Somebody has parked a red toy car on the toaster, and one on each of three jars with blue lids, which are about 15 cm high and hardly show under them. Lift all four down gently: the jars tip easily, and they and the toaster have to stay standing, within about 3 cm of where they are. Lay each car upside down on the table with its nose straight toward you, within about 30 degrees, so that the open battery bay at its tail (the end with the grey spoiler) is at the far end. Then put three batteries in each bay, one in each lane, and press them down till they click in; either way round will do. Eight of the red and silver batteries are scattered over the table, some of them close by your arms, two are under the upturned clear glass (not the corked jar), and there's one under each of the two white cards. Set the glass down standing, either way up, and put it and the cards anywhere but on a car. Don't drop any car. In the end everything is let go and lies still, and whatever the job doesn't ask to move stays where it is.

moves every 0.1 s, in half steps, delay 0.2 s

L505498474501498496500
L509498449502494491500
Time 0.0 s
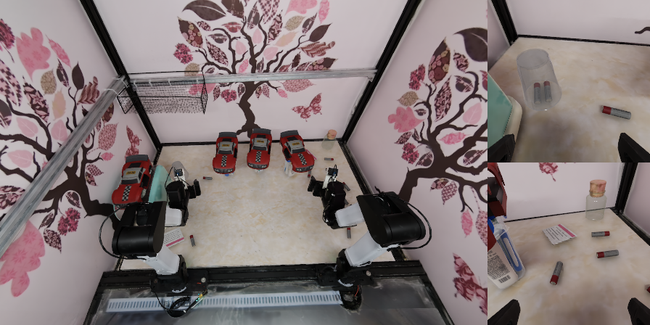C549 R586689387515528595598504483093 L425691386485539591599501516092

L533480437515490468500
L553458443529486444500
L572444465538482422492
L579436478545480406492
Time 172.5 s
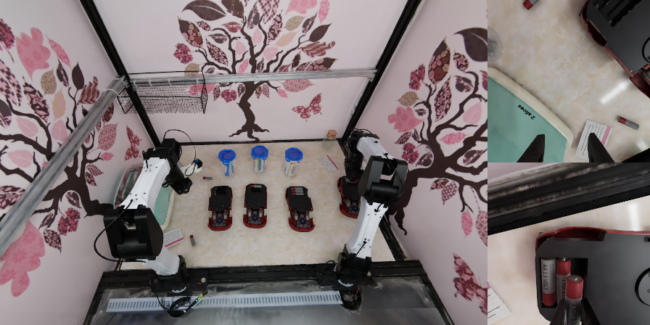C549 R623697389523597492479497402013 L432672364499599517573512433039

R512490491505506493490
R512488491503506493490
R512488489503506493490
R511488487501506494490
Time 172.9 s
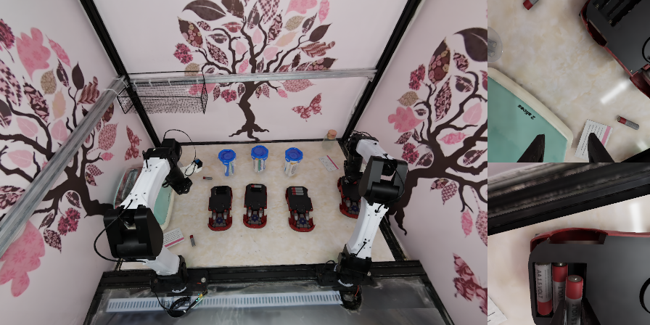C549 R623699389524597493479498402013 L432672364499599517573512433039

R511488487501506494490
R511488487501506494490
R512488489501506494490
R510490492501506496490
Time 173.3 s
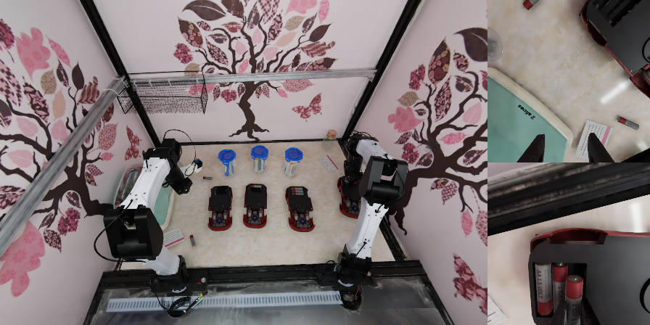C549 R623699389524597493478499402013 L432672364499599517573512433039

R505490495
R500490498
R496488501
R496492501
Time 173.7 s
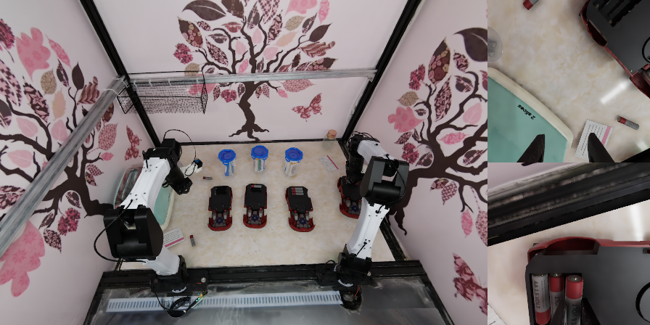C549 R625699387526596492475499403013 L432672364499599517573512433039

R494496501
R494500499
R496500499
hold
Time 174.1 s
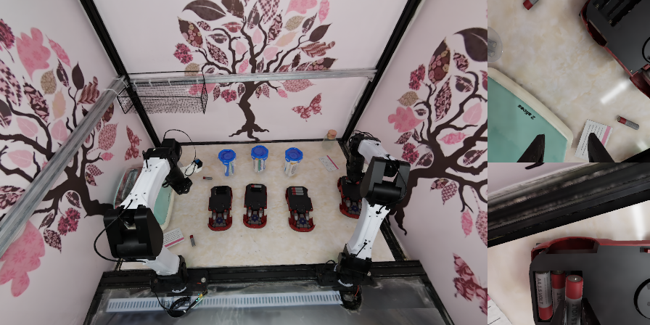C549 R625697388527596494475500403013 L432672364499599517573512433039

hold
hold
hold
hold
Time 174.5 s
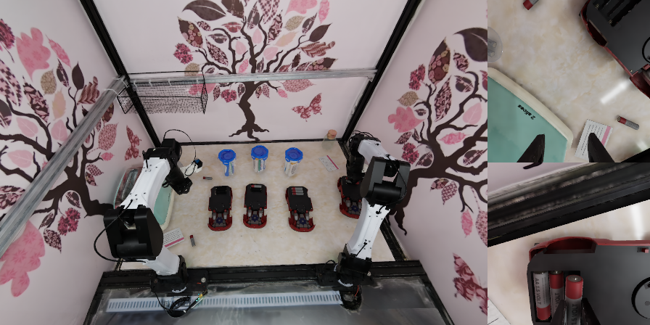C549 R625697387526596493475500403013 L432672364499599517573512433039

R497500505500492500490
R498498509502484500490
R497500507502484500490
R497504505502484500490
R497504505502488500490
R497504505500492500490
R497504507502494500490
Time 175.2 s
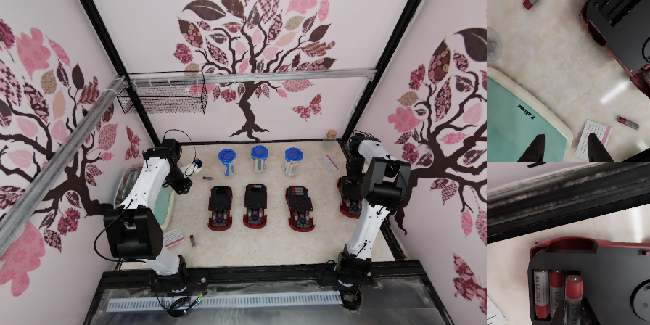C549 R625697387527596494479500402013 L432672364499599517573512433039

R497504507
R497502507
R497502505
R497502503
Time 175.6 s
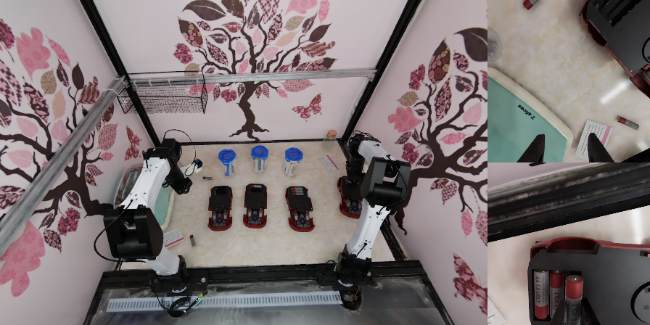C549 R625697387527596495481500402013 L432672364499599517573512433039

R497502503
hold
hold
hold
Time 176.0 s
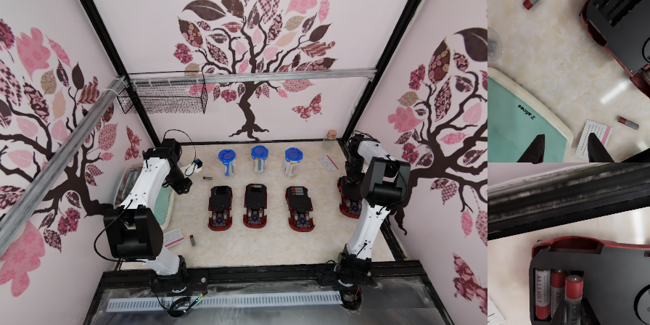C549 R625698388527596495482500402013 L432672364499599517573512433039

hold
R498504498
R498510498
R498510498
R500508500
R500504500500500500514
R500504500500500500510
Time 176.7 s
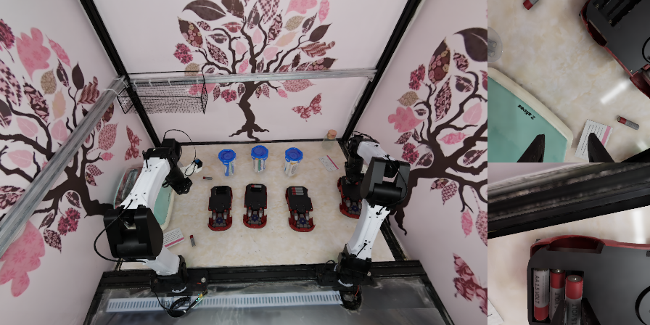C549 R625699388527596496483500402013 L432672364499599517573512433039

R500504498498500500508
hold
hold
hold
